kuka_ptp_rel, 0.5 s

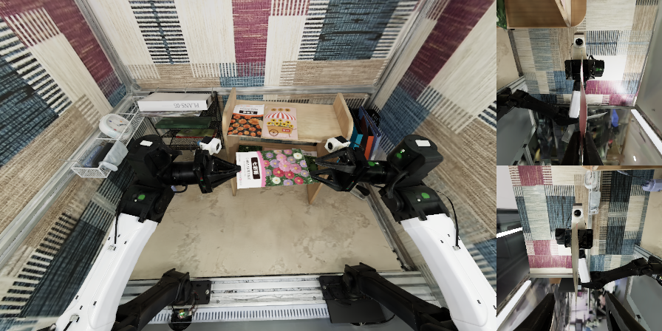R joints 7 60 71 -10 -77 92, 218 -119 459, 13 99 0, -2 0 -100, 50. L joints -14 64 76 -13 73 -88, 215 86 465, 4 -100 -1, 0 -1 100, 2. Camera -41 58 799, 63 -1 -78, -3 -100 -1

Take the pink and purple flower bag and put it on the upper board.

R: PTP_REL {A1 3.60, A2 3.24, A3 2.64, A4 -0.25, A5 0.22, A6 -0.82}
R: GRIP(48.6)
L: PTP_REL {A1 0.09, A2 0.19, A3 0.06, A4 0.11, A5 0.55, A6 -0.05}
L: GRIP(0.0)
